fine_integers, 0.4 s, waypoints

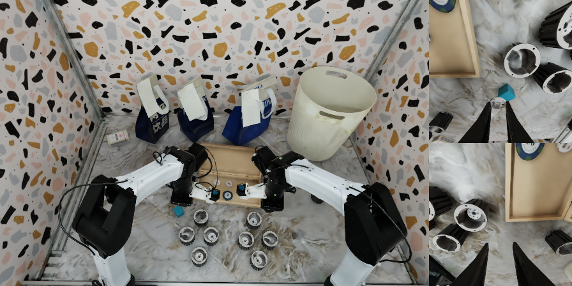R 273 -143 66, 2 0 -100, 99 -15 2, 42. L 281 141 69, 1 2 -100, -99 11 -1, 23. Camera -109 53 868, 63 -1 -78, 0 -100 2
27274,-14255,6598,23763,20405,212,4153,28098,14053,6869,-20871,23211,146,2349

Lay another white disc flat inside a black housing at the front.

31921,-9128,6794,23596,20929,179,4240,24306,8714,6697,-20793,23409,-791,1282
